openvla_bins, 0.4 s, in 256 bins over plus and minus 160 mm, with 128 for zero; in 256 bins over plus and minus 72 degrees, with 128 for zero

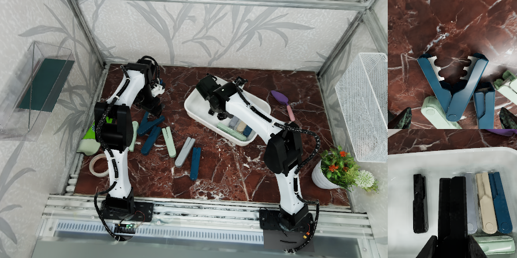R 145 -97 964, 33 -6 94, 79 56 -24, 30. L -195 -78 1022, -1 49 87, 85 47 -26, 94. Camera 950, 1 -47 -88

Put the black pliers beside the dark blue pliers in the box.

140 127 172 127 130 128 50 128 128 128 128 128 128 255
